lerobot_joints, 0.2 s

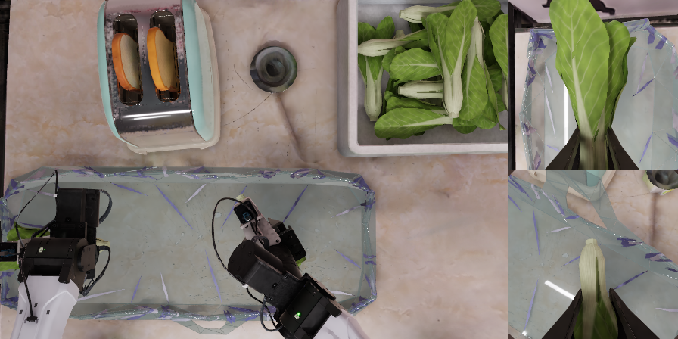R joints 53 105 69 -26 12 20, 292 21 75, 45 24 -86, 49 -87 2, 37. L joints -1 93 60 -61 -24 -91, 260 371 77, -4 42 -91, 100 1 -4, 30. Camera 366 10 953, 4 3 -100, 0 -100 -3
{"right_j1.pos": 52.9, "right_j2.pos": 104.7, "right_j3.pos": 69.4, "right_j4.pos": -26.1, "right_j5.pos": 12.4, "right_j6.pos": 19.7, "right_grip.pos": 39, "left_j1.pos": -1.0, "left_j2.pos": 92.6, "left_j3.pos": 60.0, "left_j4.pos": -60.6, "left_j5.pos": -23.7, "left_j6.pos": -91.0, "left_grip.pos": 32}

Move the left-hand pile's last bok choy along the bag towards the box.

{"right_j1.pos": 52.3, "right_j2.pos": 103.2, "right_j3.pos": 70.3, "right_j4.pos": -27.9, "right_j5.pos": 11.5, "right_j6.pos": 18.9, "right_grip.pos": 34, "left_j1.pos": -0.2, "left_j2.pos": 91.3, "left_j3.pos": 61.0, "left_j4.pos": -61.1, "left_j5.pos": -23.9, "left_j6.pos": -90.1, "left_grip.pos": 28}
